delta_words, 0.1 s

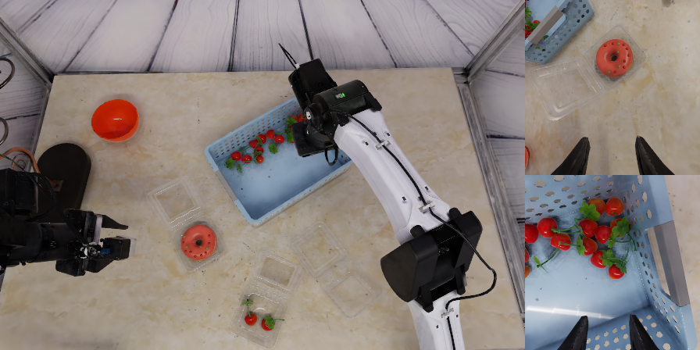R 118 661 340, 3 96 26, 97 -10 23, 34. L -262 619 117, 52 84 18, -9 26 -96, 41. Camera 761, 0 93 37, 100 0 0

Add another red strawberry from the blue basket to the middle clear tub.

R right 10 down 2 away 10 cw 3 tipright 2 open 1 L right 0 tipaway 0 close 1
